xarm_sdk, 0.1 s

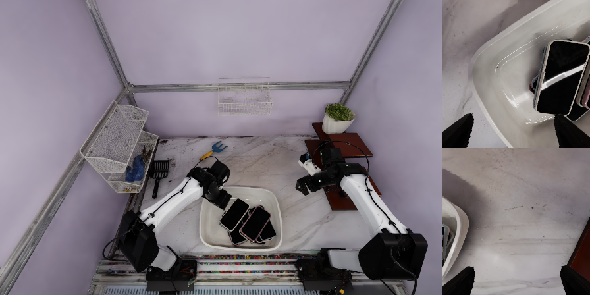R 297 -276 179, 37 17 -91, 42 -91 0, 89. L 242 123 156, 21 -11 -97, -52 -85 -1, 89. Camera -130 83 911, 66 2 -75, 0 -100 -2
right.set_servo_cartesian([296.6, -275.6, 178.7, -179.9, -23.8, 24.7])
right.set_gripper_position(845)
left.set_servo_cartesian([241.5, 123.3, 155.9, -179.2, -13.6, -31.7])
left.set_gripper_position(849)

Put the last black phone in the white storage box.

right.set_servo_cartesian([296.7, -275.5, 178.7, -179.9, -23.8, 24.7])
right.set_gripper_position(850)
left.set_servo_cartesian([264.8, 186.2, 168.4, -179.2, -18.5, -30.2])
left.set_gripper_position(850)
